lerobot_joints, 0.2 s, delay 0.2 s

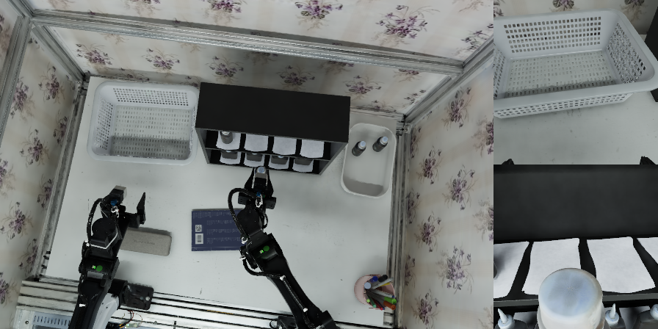R joints 41 94 64 14 39 10, 419 -61 263, 98 4 -19, 4 -100 0, 35. L joints 0 43 30 -11 1 0, 297 301 195, 91 0 -42, 0 -100 0, 74. Camera 157 -62 1481, 22 4 -97, 20 -98 1
{"right_j1.pos": 41.2, "right_j2.pos": 94.4, "right_j3.pos": 64.3, "right_j4.pos": 14.0, "right_j5.pos": 39.1, "right_j6.pos": 10.2, "right_grip.pos": 37, "left_j1.pos": 0.1, "left_j2.pos": 43.4, "left_j3.pos": 29.5, "left_j4.pos": -11.3, "left_j5.pos": 0.9, "left_j6.pos": -0.4, "left_grip.pos": 78}

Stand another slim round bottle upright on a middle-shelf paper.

{"right_j1.pos": 41.0, "right_j2.pos": 96.7, "right_j3.pos": 70.9, "right_j4.pos": 9.3, "right_j5.pos": 34.6, "right_j6.pos": 9.2, "right_grip.pos": 32, "left_j1.pos": 0.1, "left_j2.pos": 43.4, "left_j3.pos": 29.5, "left_j4.pos": -11.3, "left_j5.pos": 0.9, "left_j6.pos": -0.4, "left_grip.pos": 78}
